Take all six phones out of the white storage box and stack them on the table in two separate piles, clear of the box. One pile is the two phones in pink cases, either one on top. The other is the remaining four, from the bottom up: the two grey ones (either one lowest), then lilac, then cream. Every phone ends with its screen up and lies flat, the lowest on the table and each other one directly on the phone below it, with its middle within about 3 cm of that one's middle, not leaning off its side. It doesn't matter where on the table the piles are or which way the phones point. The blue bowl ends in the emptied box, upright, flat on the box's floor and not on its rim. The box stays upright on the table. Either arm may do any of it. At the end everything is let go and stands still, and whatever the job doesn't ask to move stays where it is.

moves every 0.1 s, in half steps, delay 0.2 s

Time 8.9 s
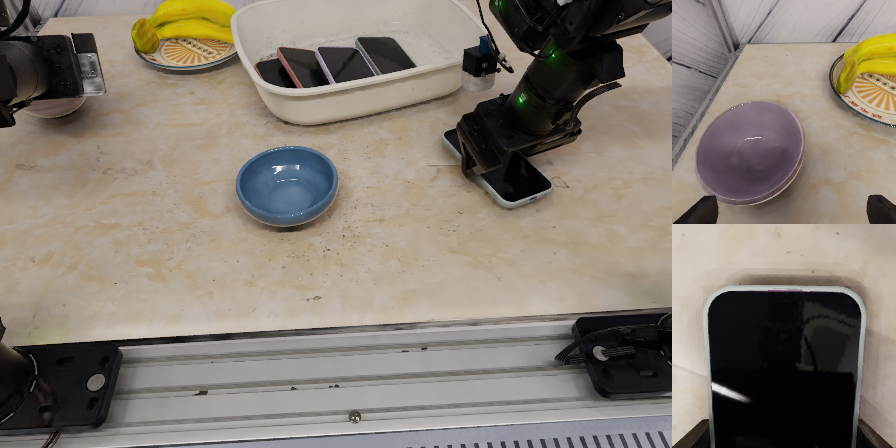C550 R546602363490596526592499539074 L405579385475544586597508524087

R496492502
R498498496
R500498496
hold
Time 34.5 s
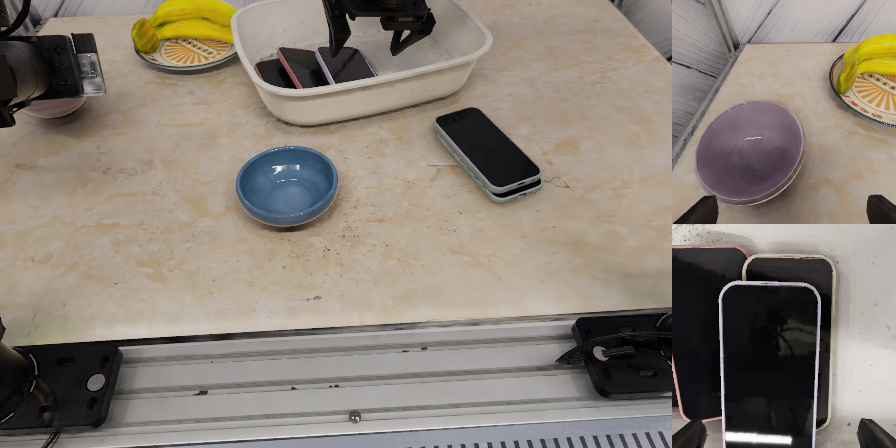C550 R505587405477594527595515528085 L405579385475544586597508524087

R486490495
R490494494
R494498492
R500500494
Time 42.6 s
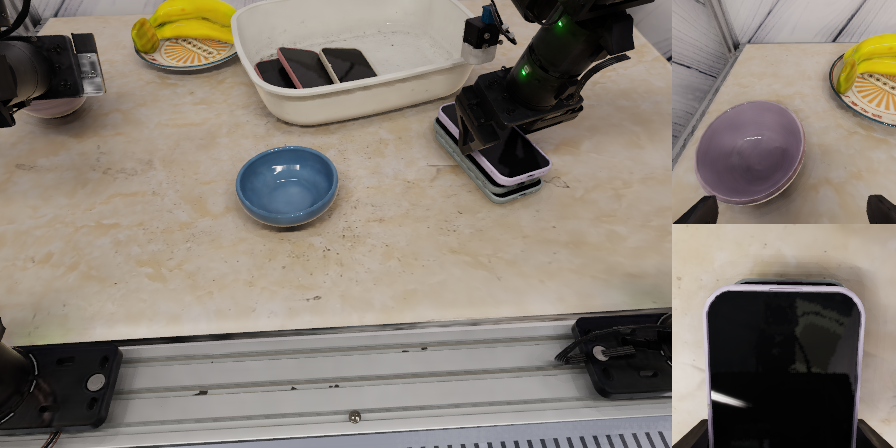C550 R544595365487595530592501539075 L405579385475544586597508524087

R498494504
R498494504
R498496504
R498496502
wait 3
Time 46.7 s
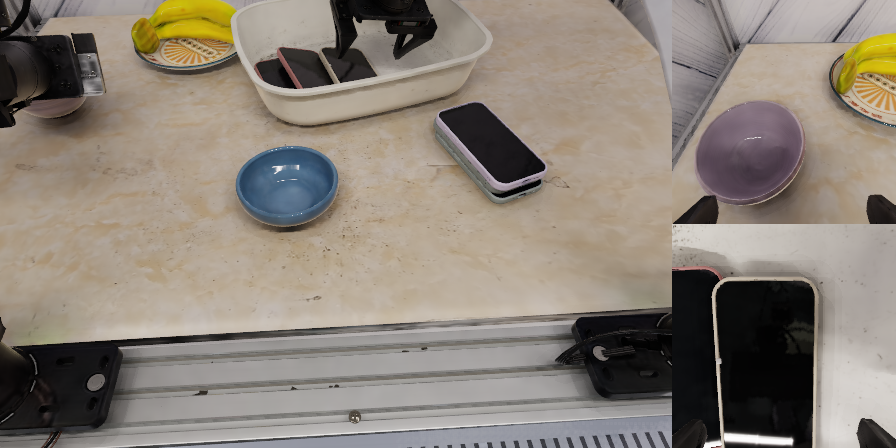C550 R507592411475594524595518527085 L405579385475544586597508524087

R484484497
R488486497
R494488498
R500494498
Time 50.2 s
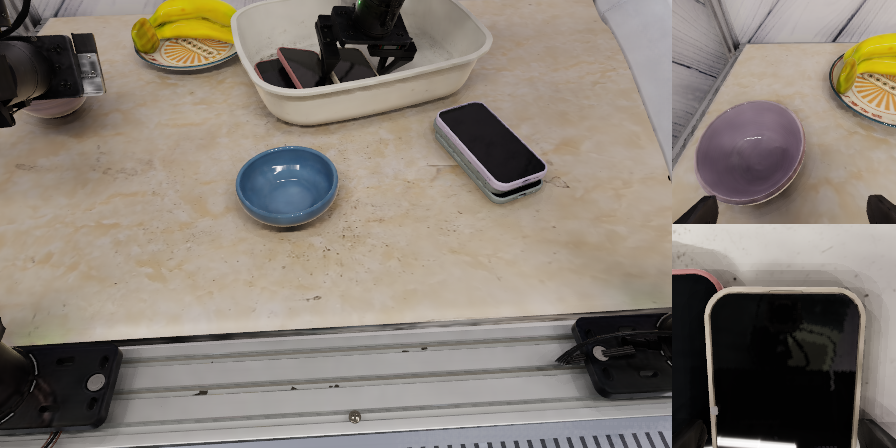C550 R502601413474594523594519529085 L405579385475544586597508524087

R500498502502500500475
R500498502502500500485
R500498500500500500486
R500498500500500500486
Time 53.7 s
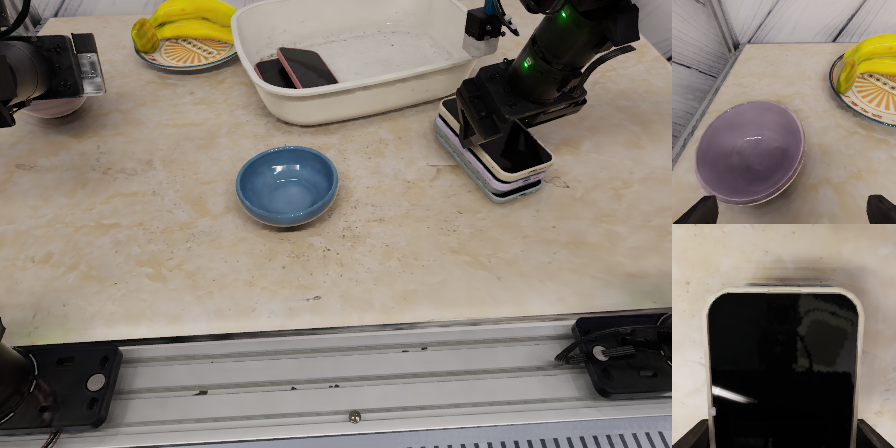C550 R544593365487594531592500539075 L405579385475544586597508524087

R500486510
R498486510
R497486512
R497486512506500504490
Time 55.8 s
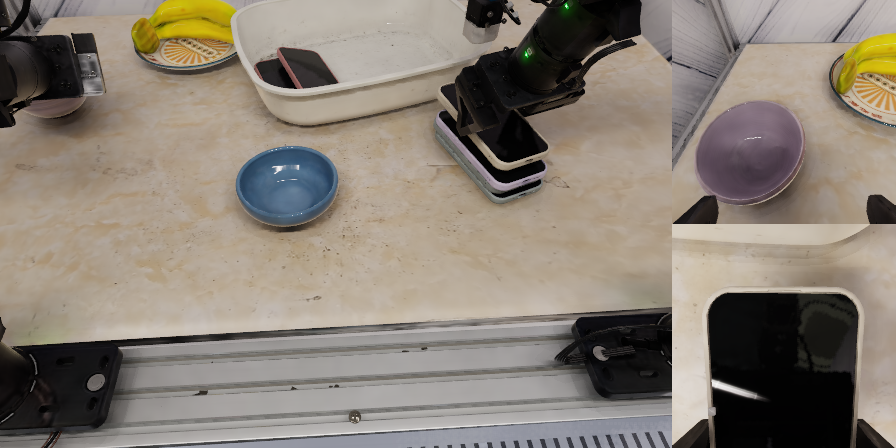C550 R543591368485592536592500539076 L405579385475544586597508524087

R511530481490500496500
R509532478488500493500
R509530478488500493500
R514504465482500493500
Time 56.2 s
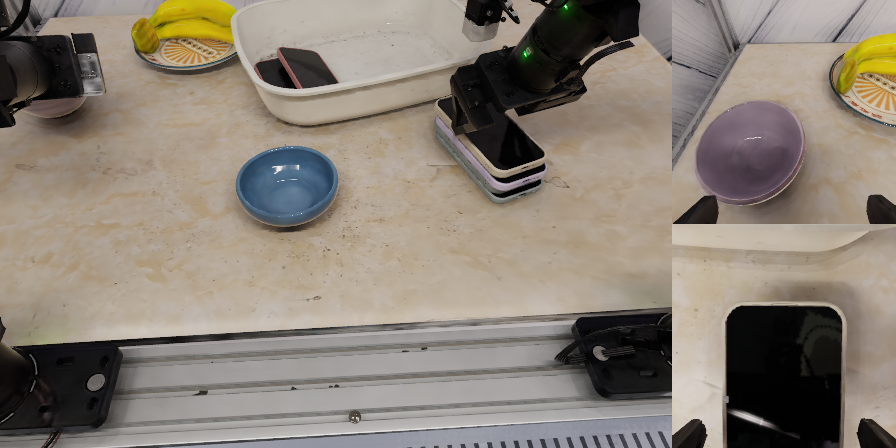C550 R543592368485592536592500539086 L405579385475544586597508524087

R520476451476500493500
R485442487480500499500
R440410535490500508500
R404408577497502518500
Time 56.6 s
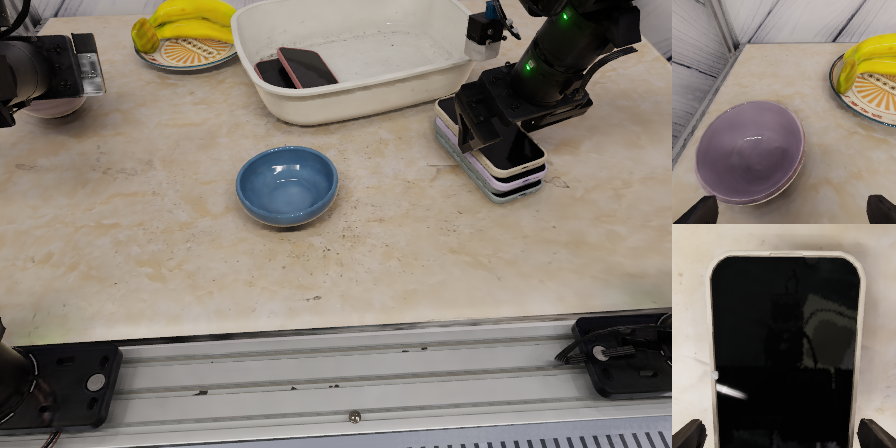C550 R544589365487596527592501539086 L405579385475544586597508524087

R386432581491504522500
R384458574487504519500
R382464576485506519500
R376470582489504521500
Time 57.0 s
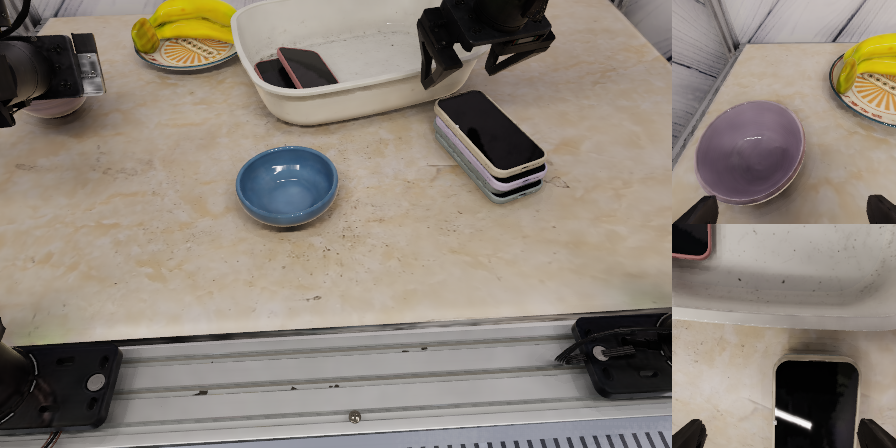C550 R528579380479594527592509539086 L405579385475544586597508524087

R372478586491504524500
R367502590495504528500
R361522595499504530500
R370554588503504530500
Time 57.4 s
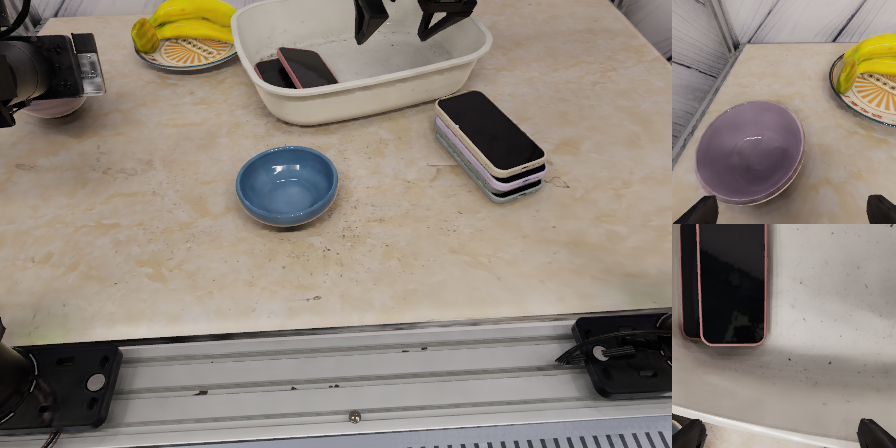C550 R508576397469591526590519538086 L405579385475544586597508524087

R374572586509502530500
R420556544501502520500
R459528512496502510500
R482490499498502506500
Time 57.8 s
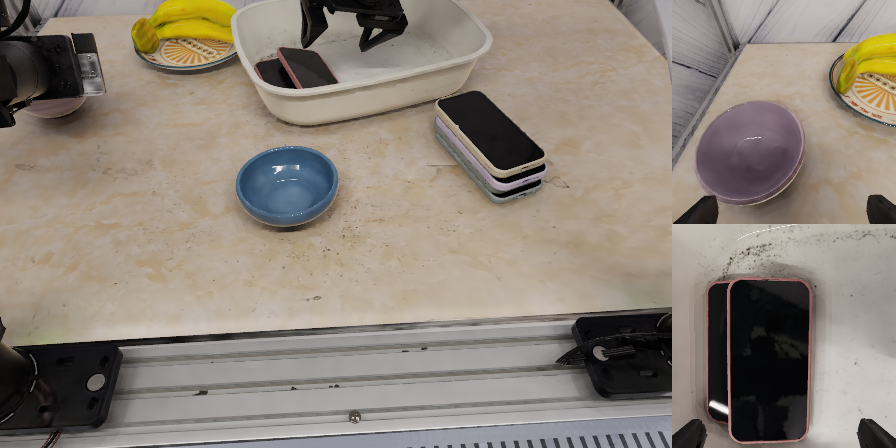C550 R492592408461589525589529536086 L405579385475544586597508524087

R486472503502502506500
R486474503502500506500
R486474503502500506500
R486476503
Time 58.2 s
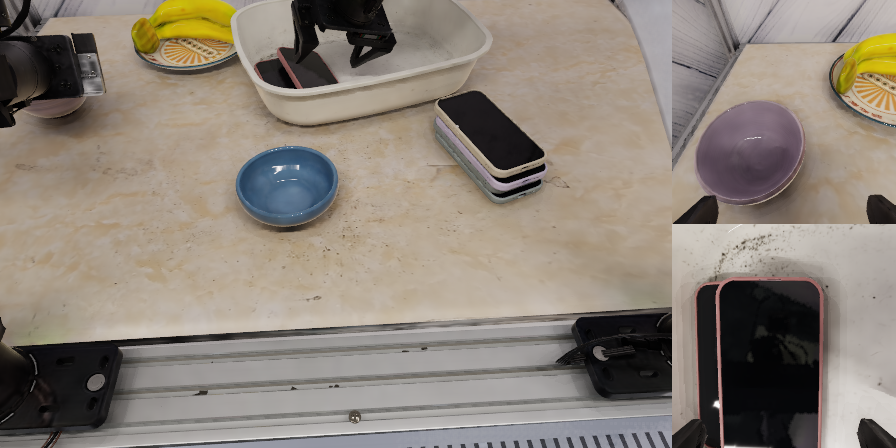C550 R491593408460589524589530535086 L405579385475544586597508524087

R488478501
R490480502
R492488498
R494490498
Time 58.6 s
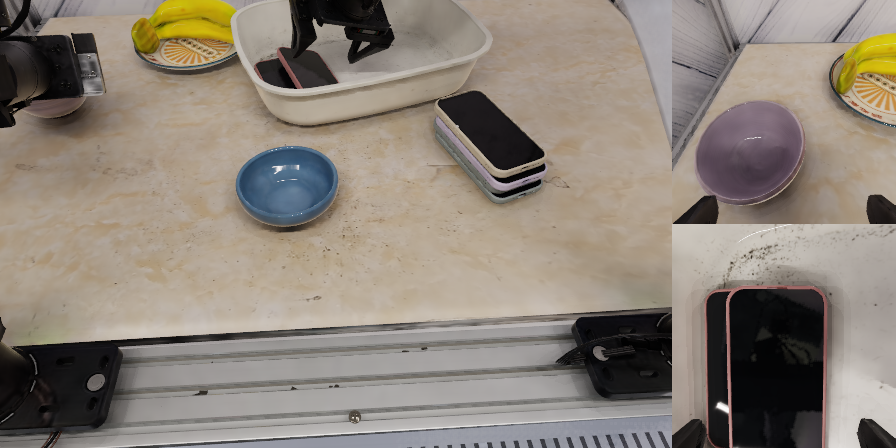C550 R490591409459588525588531535086 L405579385475544586597508524087

R496494498
R500494500
R500496502
R500496502
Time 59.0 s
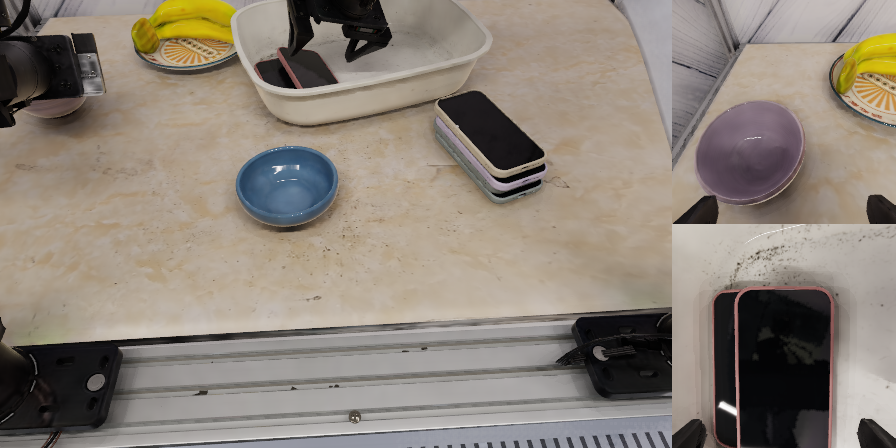C550 R489590409458588524588532535086 L405579385475544586597508524087

R500496502
R500496502
R500496502
R502496502
R502496502
R500496502
hold
R487508517506500502500
R474520533512500505500
R470534533512500505500
R473556525506500500500
R482576509
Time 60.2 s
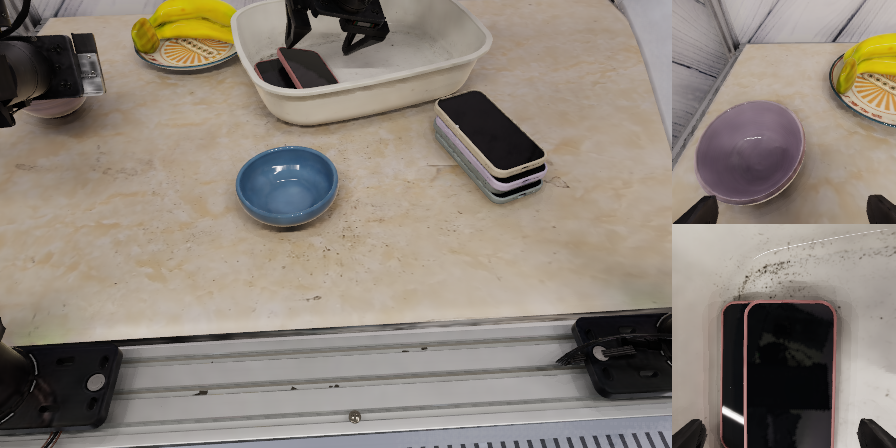C550 R487587412455585529587533537086 L405579385475544586597508524087

R486580501496502494500
R492568500498502496500
R496558500
R506562490492502492500
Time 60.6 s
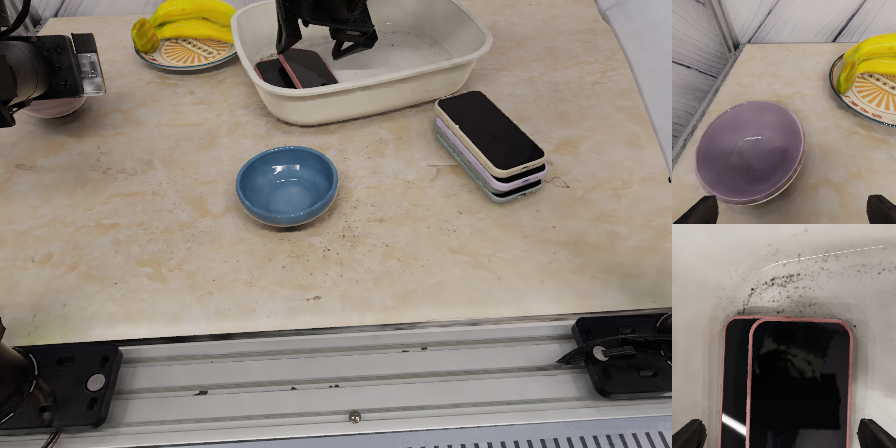C550 R484592413454584529586533538086 L405579385475544586597508524087

R517568481487502487500
R517566481487502485500
R517566481487502487500
R515564485489502487500
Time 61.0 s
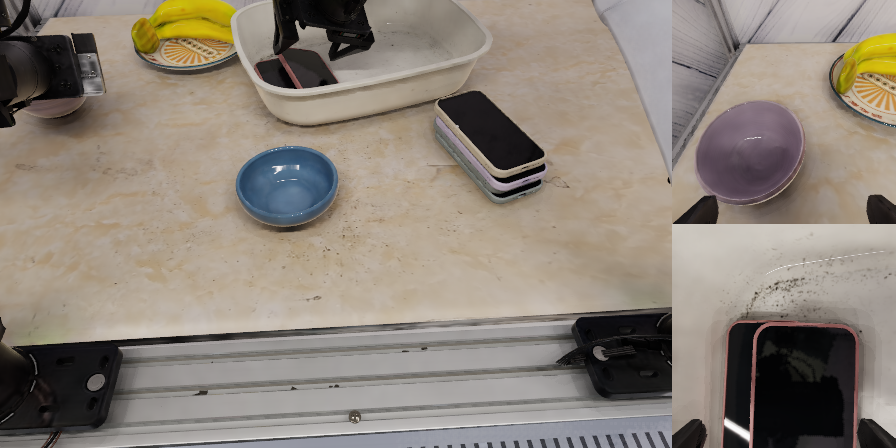C550 R484592412455584529586534538086 L405579385475544586597508524087

R513560487491502490500
R513560489491502490500
R513560489491502490500
R511554489492502490500
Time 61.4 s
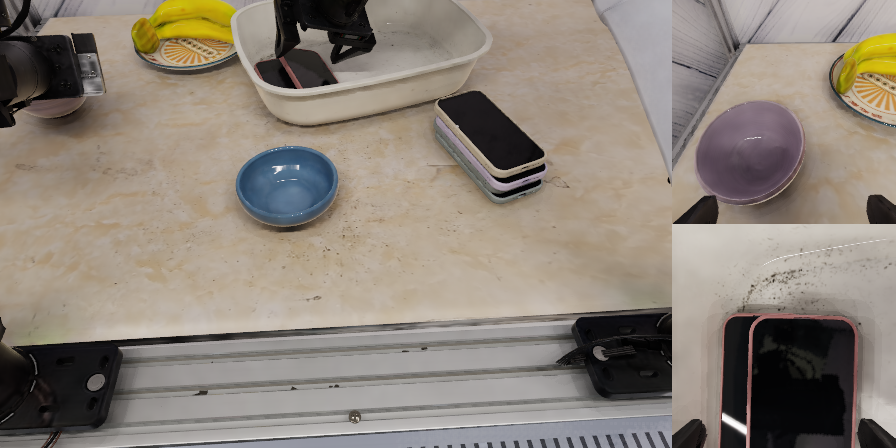C550 R484593412455585528587533537086 L405579385475544586597508524087

R508538490494502494500
R504516494
hold
hold
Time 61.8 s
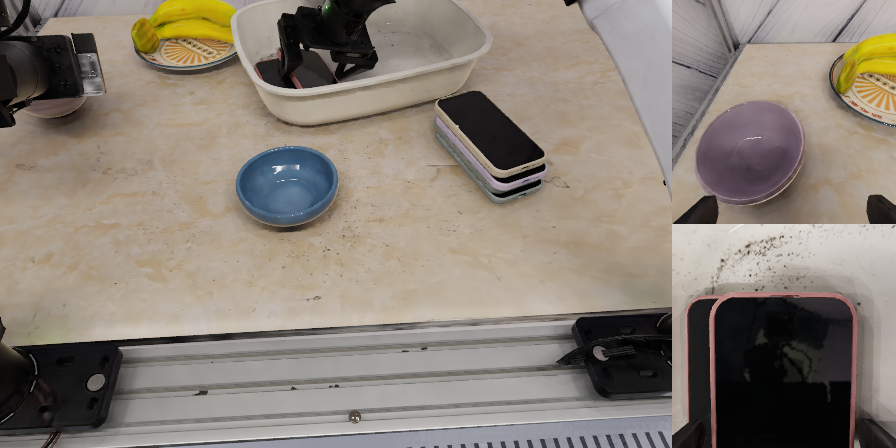C550 R485600410459588525588531536086 L405579385475544586597508524087

R500502498500500500474
R500502498500500500474
R500498500500500500486
R500498500500500500487
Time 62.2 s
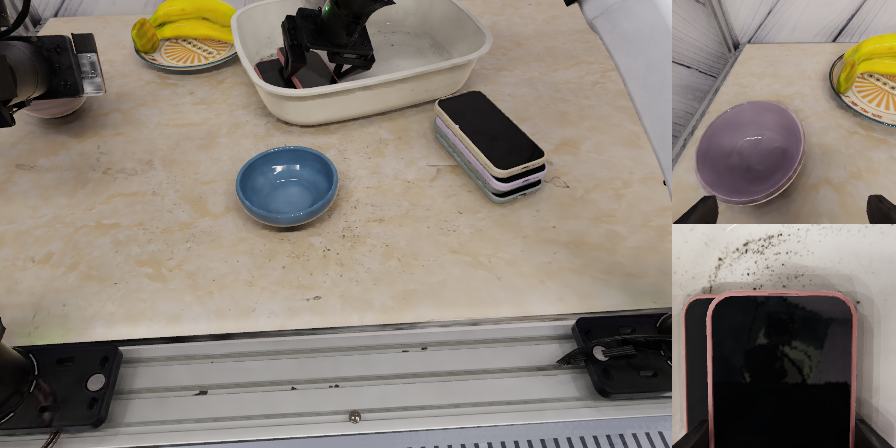C550 R485600410459588525588531535074 L405579385475544586597508524087

R500498500500500500487
R500498500500500500487
R504472502
R510448502
R510404502502500494490
R508358504502502492490
R508318502508504492490
R506304492514504493490
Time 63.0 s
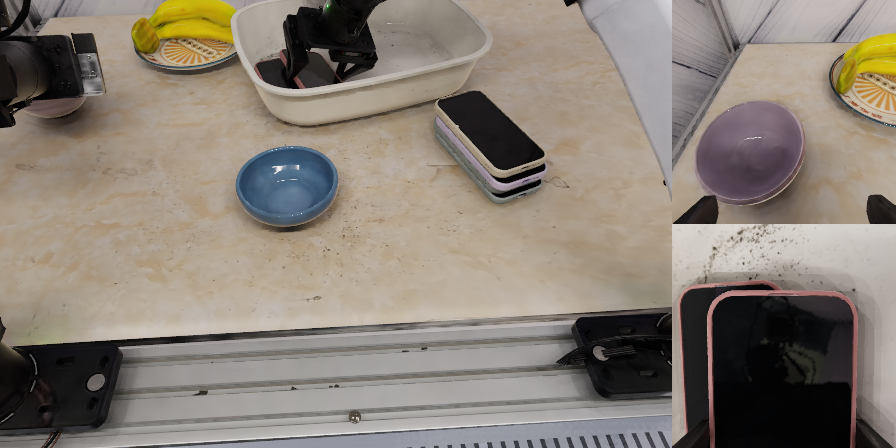C550 R487596409464590522590528534074 L405579385475544586597508524087

R518334461518504495490
R529350437524506499490
R544376410524506501490
R551392404526508503490
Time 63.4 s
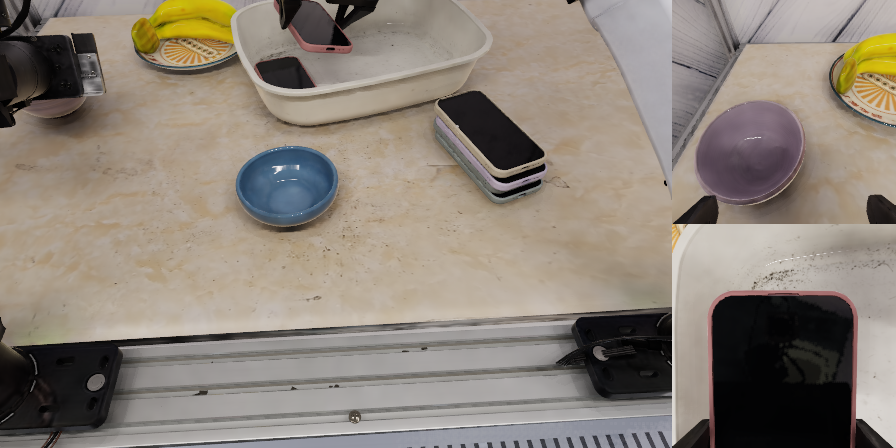C550 R490577402470592526592521534074 L405579385475544586597508524087

R553414404526508503490
R555432403524508503490
R553442402522508501490
R553444402522510501490
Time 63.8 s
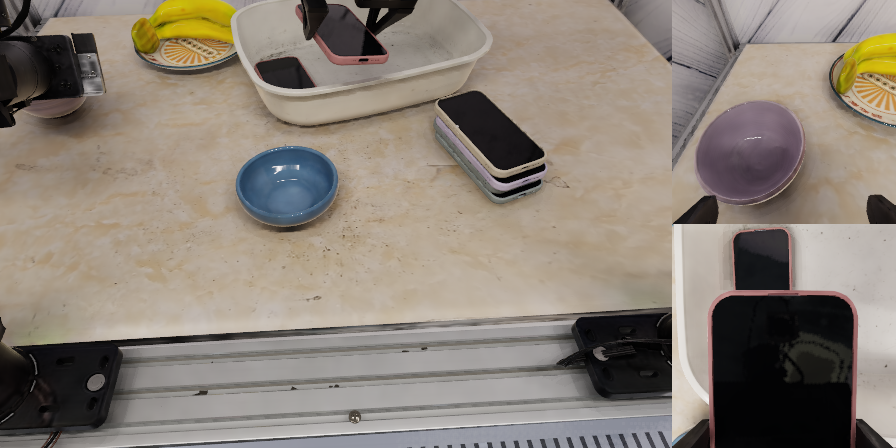C550 R501572380476593528593514533074 L405579385475544586597508524087

R547452408524510503490
R544462412524512505490
R531494437524512507490
R518518461524512509490
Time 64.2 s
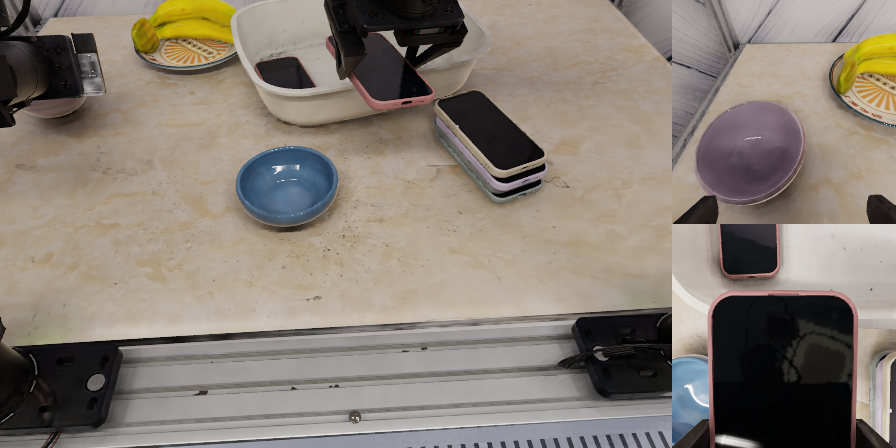C550 R509572362480593531594509533074 L405579385475544586597508524087

R500546496524512509490
R485560519522512509490
R474556535521510511490
R470556541521508511490
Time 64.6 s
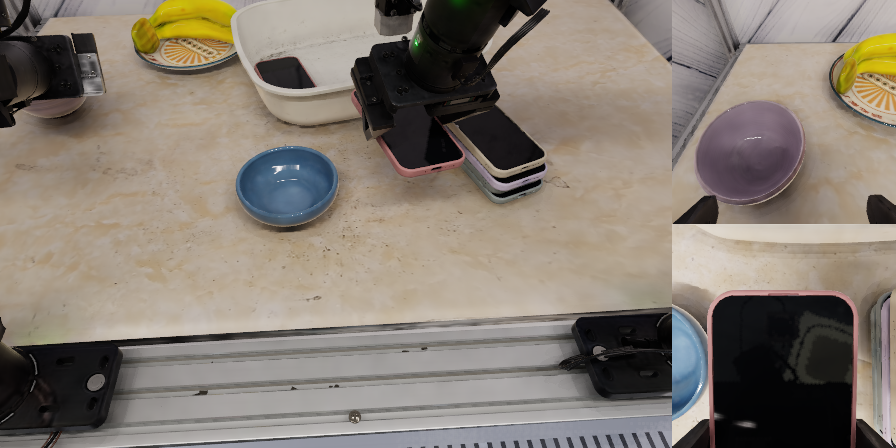C550 R515584352485593534595504531074 L405579385475544586597508524087

R474546535518506509490
R478532531516504509490
R478514531516504509490
R481504527516504509490
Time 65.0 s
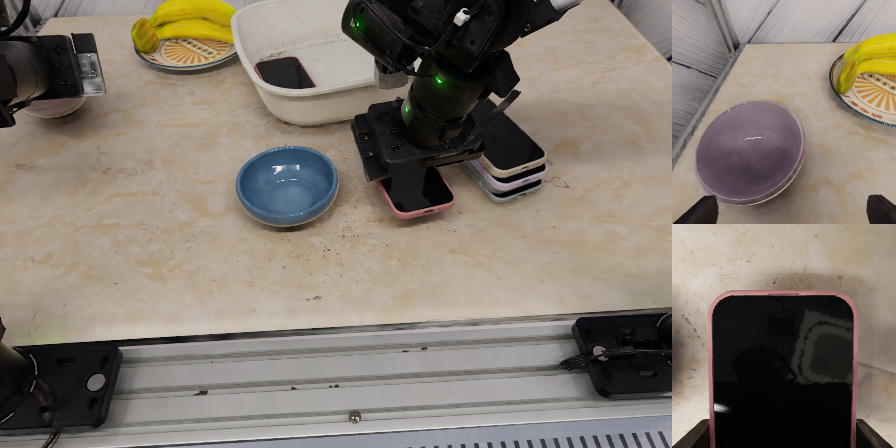C550 R515599353488593535596502529074 L405579385475544586597508524087

R497500514508502500490
R514500501502502492490
R512494503502502494490
R510492504502502494490
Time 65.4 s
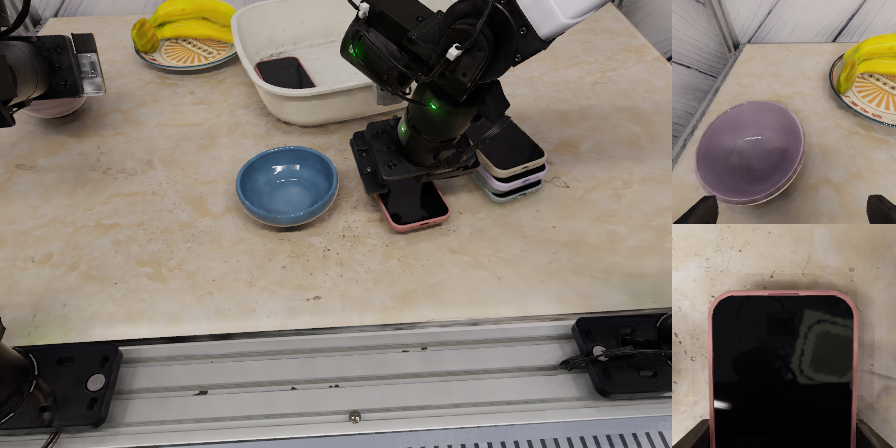C550 R515601353488593535596501528074 L405579385475544586597508524087

R504488508
R499486512506502498490
R497484514506502500490
R495484516508502500490
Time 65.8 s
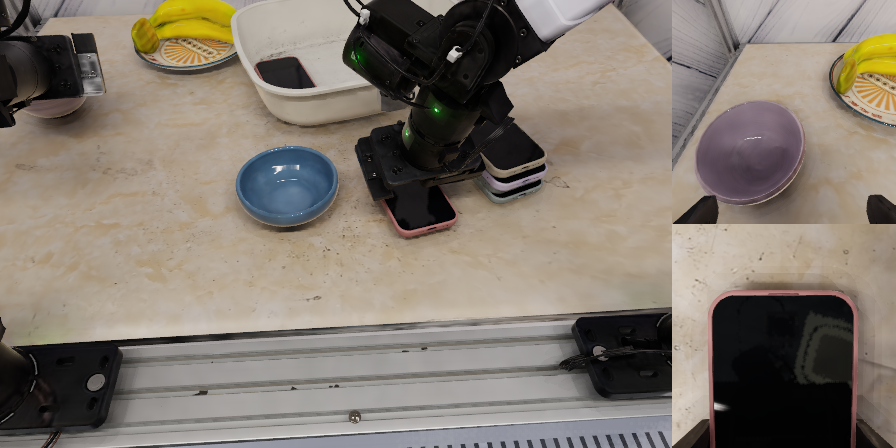C550 R517602351491594534596499528074 L405579385475544586597508524087

R495484514506502502490
R493484514506502502490
R491486512
R492486510
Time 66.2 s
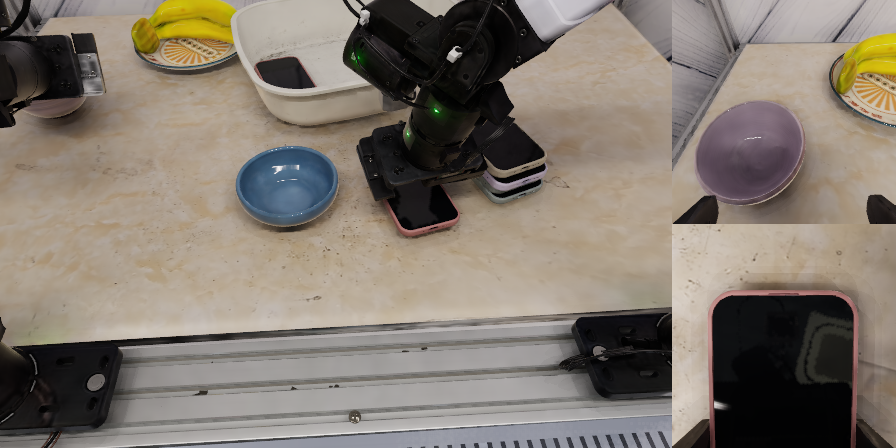C550 R517602352492593535596498528074 L405579385475544586597508524087

R494490506
R496494504
R498496502
R498496502
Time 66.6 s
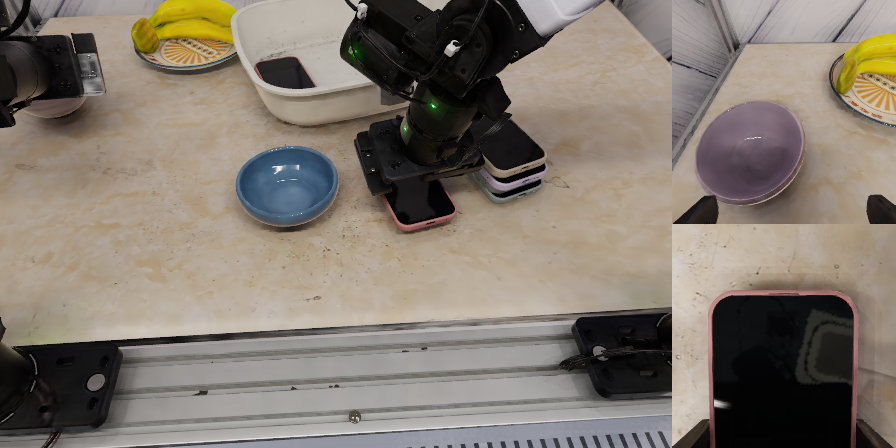C550 R516601353491593536596498527074 L405579385475544586597508524087

R498496502
R498496502
R498496502
R498496502
R498496502
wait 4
R500510500
R500520500
R500522498
R502526496
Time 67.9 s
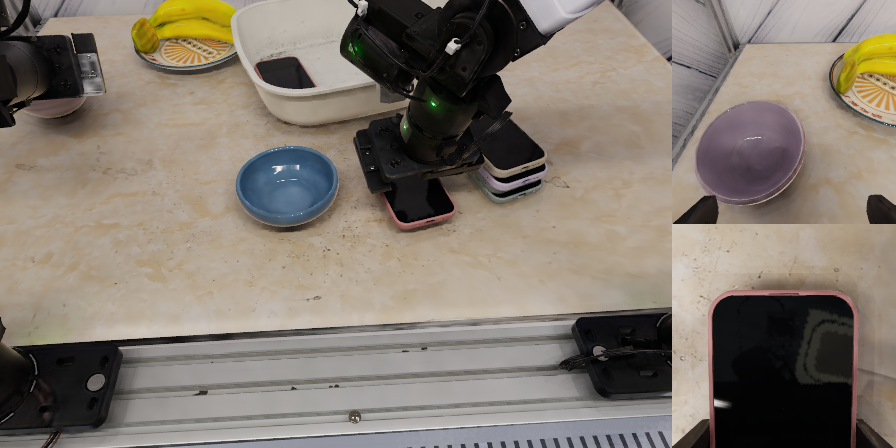C550 R516600354490592537596499527074 L405579385475544586597508524087

R508528492496498496514
R512530491494500494513
R515530487494500494511
R517532485492498492500
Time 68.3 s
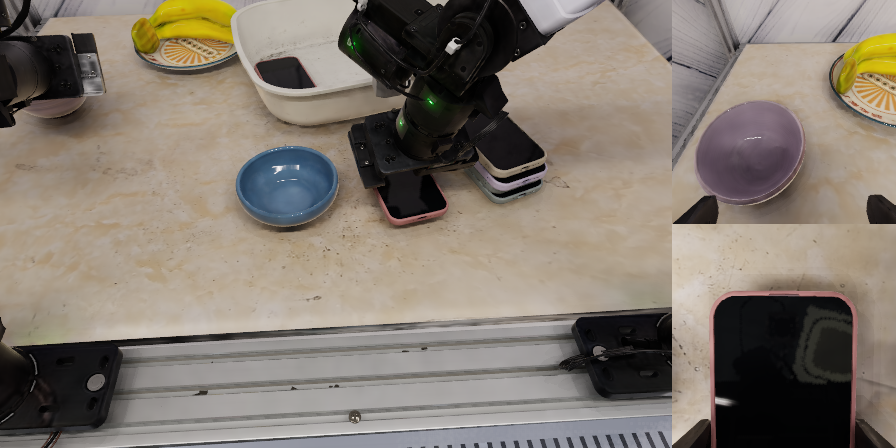C550 R514599355487591539596502527085 L405579385475544586597508524087

R519532483492498492500
R519534483492498490500
R527508473489498487500
R534478470487498485500
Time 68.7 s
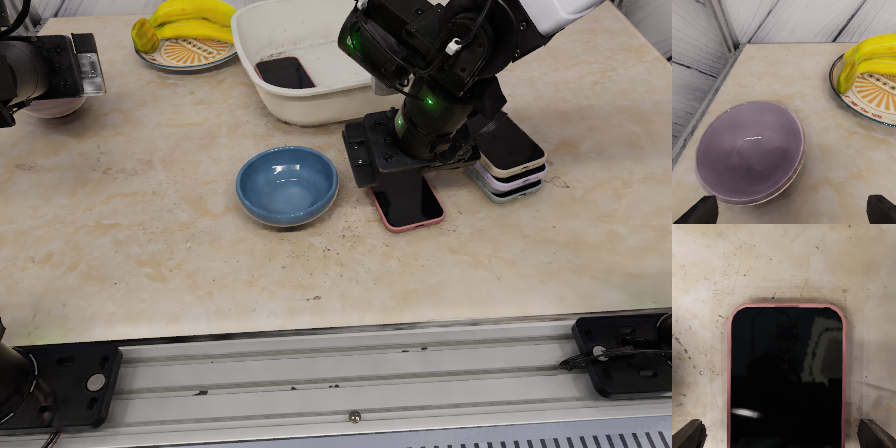C550 R514600355488591539596501527086 L405579385475544586597508524087

R523430487485498487500
R508390508487496489500
R467380550490492500500
R450392578490490504500
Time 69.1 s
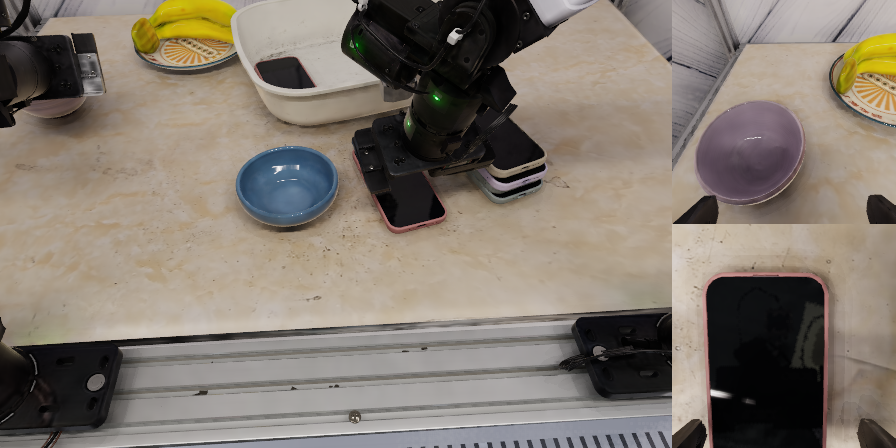C550 R516594354493594534596497528086 L405579385475544586597508524087

R439428593488488503500
R435462599484486499500
R431486601482486499500
R425490604484486501500
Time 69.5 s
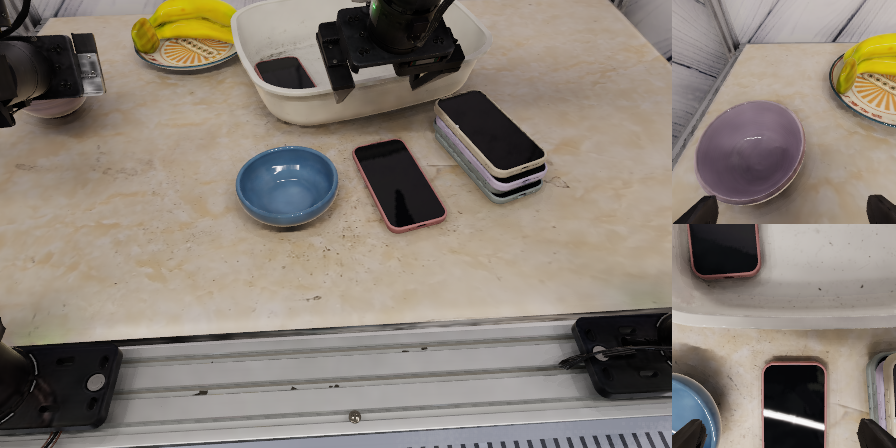C550 R503577375487593535596502529086 L405579385475544586597508524087

R419506608488486505500
R417524610492486510500
R413560608499486514500
R411584608505486518500
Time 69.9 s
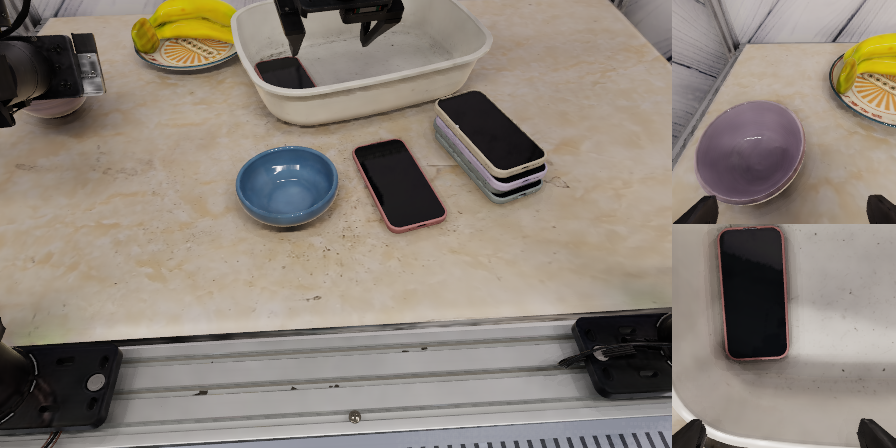C550 R490577394483593533594506532086 L405579385475544586597508524087

R445572559499490512500
R473542521496492506500
R492502498496494504500
R494482500500494506500
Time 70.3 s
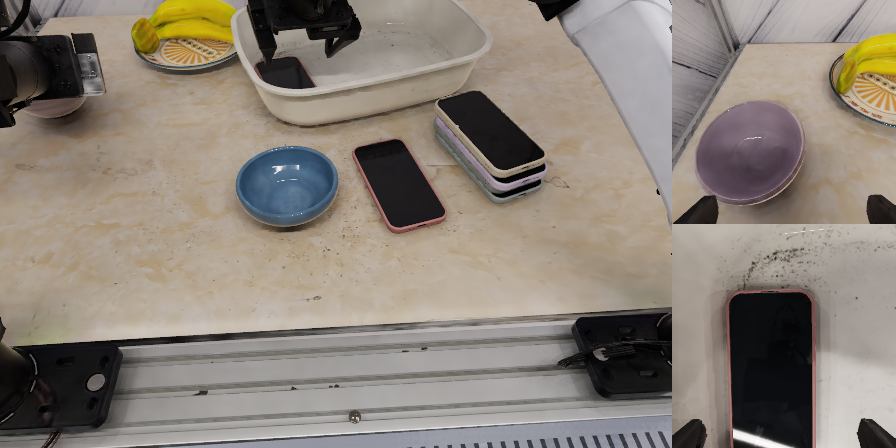C550 R481592405479592532593509535086 L405579385475544586597508524087

R494480500500494504500
R494480500500496504500
R494480500500496506500
R494480502500496506500
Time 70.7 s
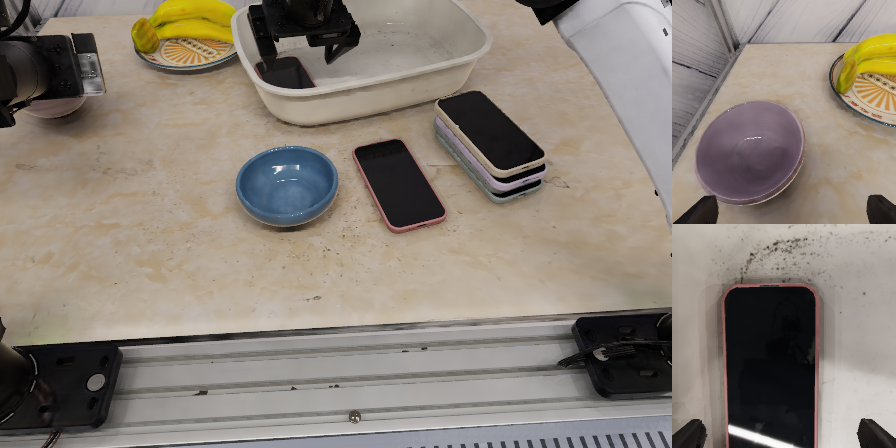C550 R481592405479593532593509536086 L405579385475544586597508524087

R494482502500496504500
R496482502
R498488502
hold
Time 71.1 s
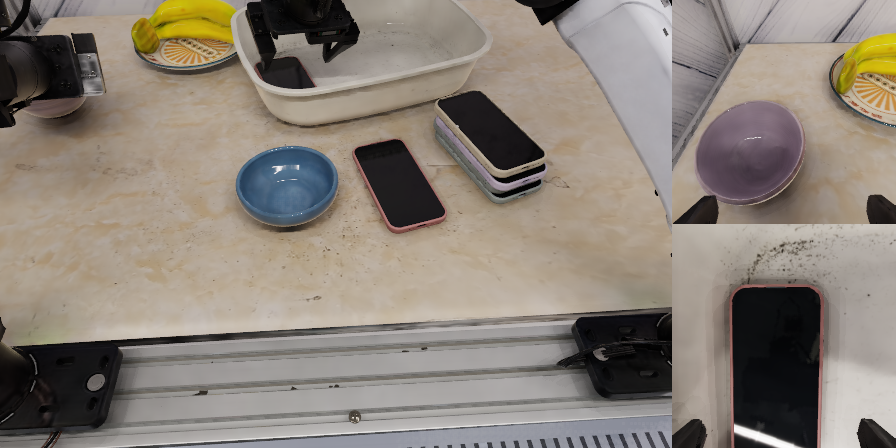C550 R480589406476592531592511537086 L405579385475544586597508524087

hold
hold
hold
hold
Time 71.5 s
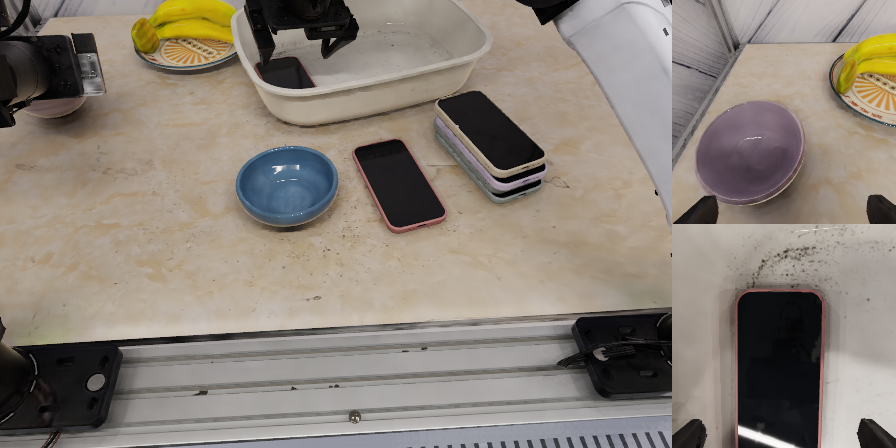C550 R480589406476592531592511537086 L405579385475544586597508524087

R488516509502502502500
R475532517
R465542526506504506500
R460558532508504508500
R473570519
R481570511
R490564502498502498500
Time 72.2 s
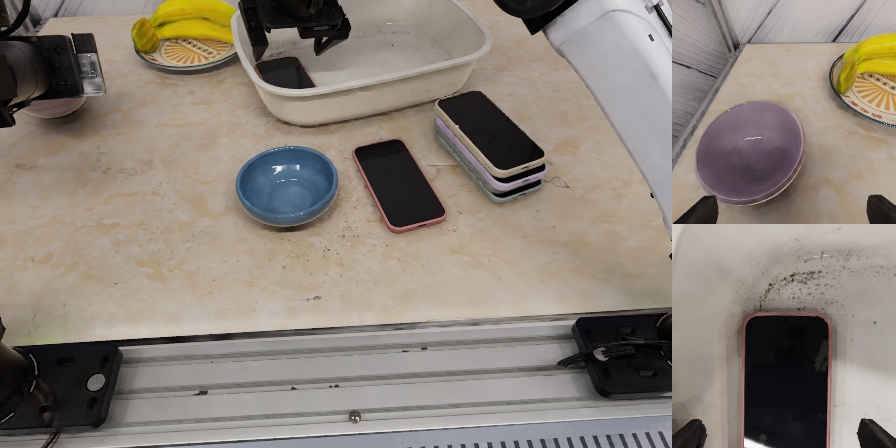C550 R476592410473590535592513537086 L405579385475544586597508524087

R494568494
R505572486495502486500
R513578479493502476500
R513568481493502478500
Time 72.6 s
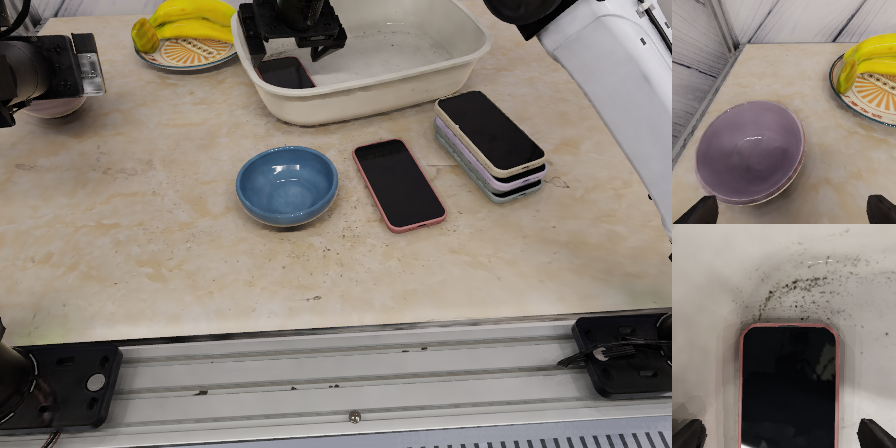C550 R476595411473589536592513537086 L405579385475544586597508524087

R509556484495502482500
R501540488497502488500
R496530492500502492500
R496530494500500494500
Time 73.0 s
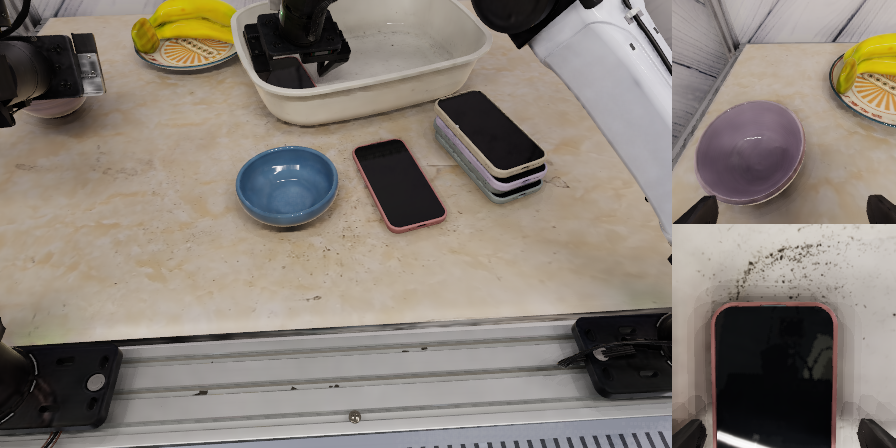C550 R478599409479592533593508536086 L405579385475544586597508524087

R496534492498500492500
R496532492498500494500
R498528494
R500514496
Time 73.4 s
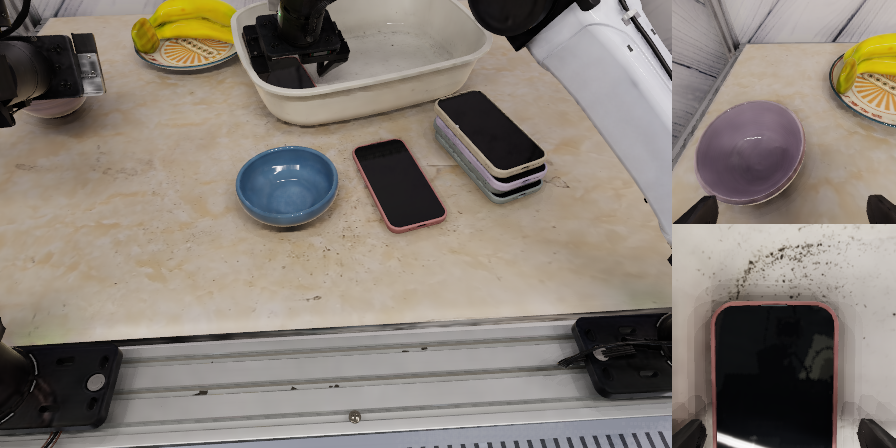C550 R478601409481592534593506536086 L405579385475544586597508524087

R500504498
R498502498
hold
hold
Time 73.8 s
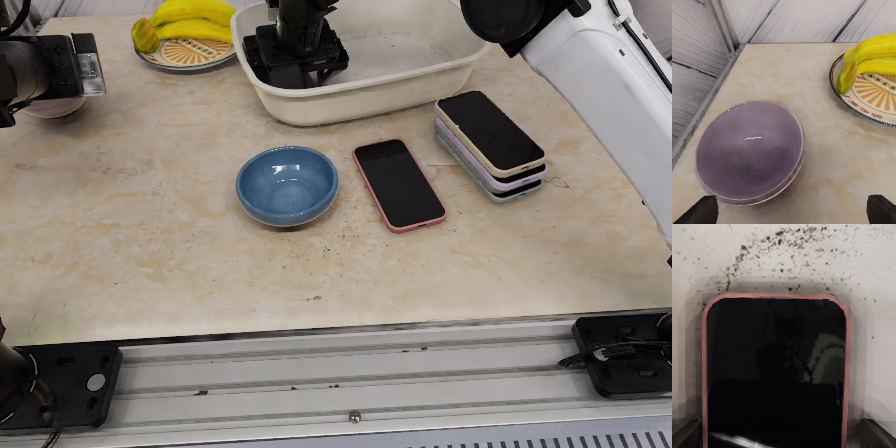C550 R478603408482592534593505536086 L405579385475544586597508524087

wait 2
R498504498
R498508498
R500508498
R500506498
R500506498498500500474
R500506498498500500474
R504506498498500500485
R504506498498500500486
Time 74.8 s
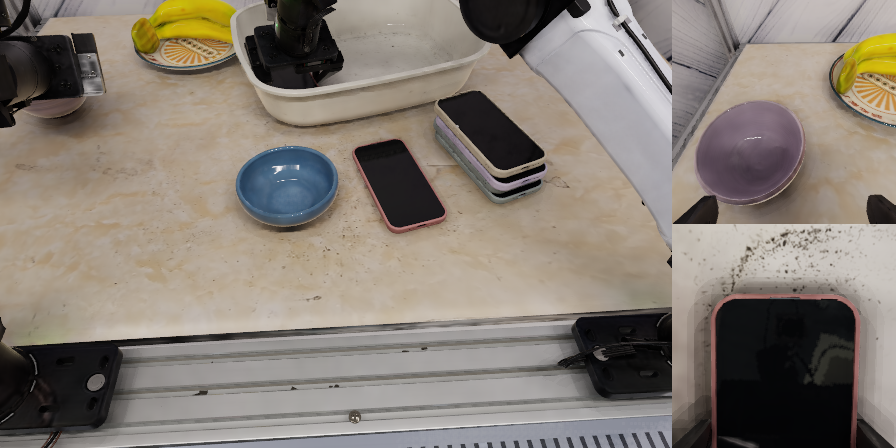C550 R477603408482592534593505536075 L405579385475544586597508524087

R504506500498500500486
R512482501
R520458503500500500490
R526420505504502502490
R530382501506502504490
R536344504510502506490
R535310512515504511490
R533286516523504517490
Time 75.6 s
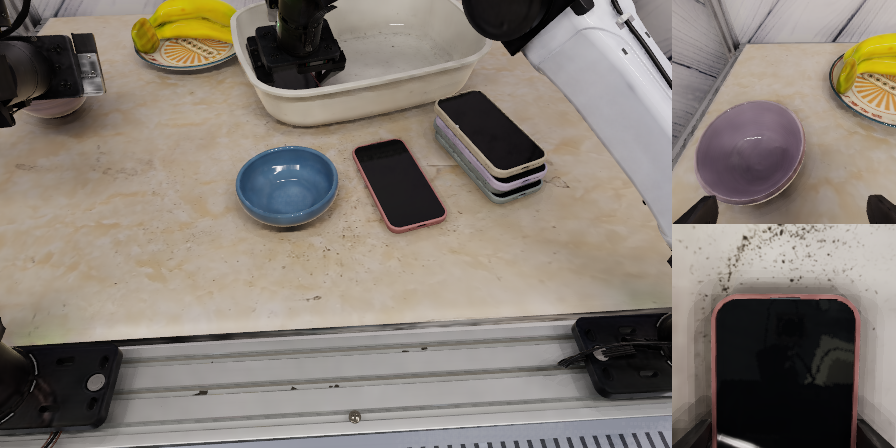C550 R480601406484594531593504536075 L405579385475544586597508524087

R534278510527504519490
R539292488531504520490
R546314464529504519490
R555360435525504513490
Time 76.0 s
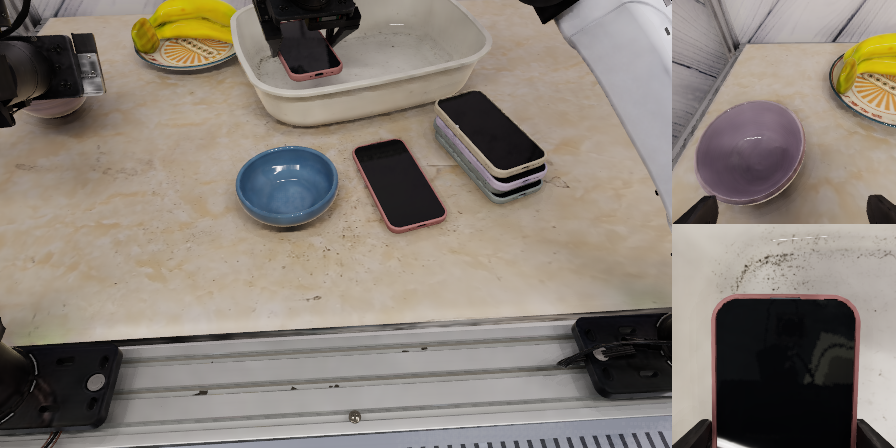C550 R486578403480591536594507534075 L405579385475544586597508524087

R554390425523506513490
R556414411519506511490
R553424400518506509490
R555428395516506507490
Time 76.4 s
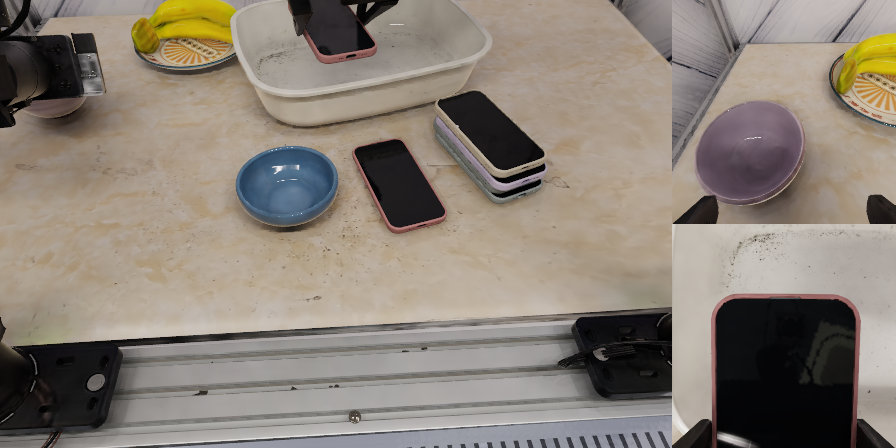C550 R496572389482592536594505533075 L405579385475544586597508524087

R563432393514508505490
R563444397512510505490
R563460401512510503490
R541486430516510509490
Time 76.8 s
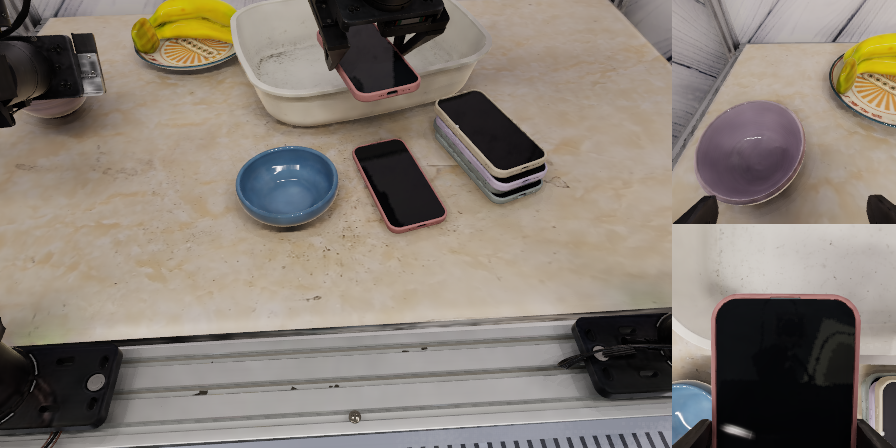C550 R508571366485593535595503533075 L405579385475544586597508524087

R518508459521510517490
R496534496523510519490
R481546521525510519490
R472544535523508519490
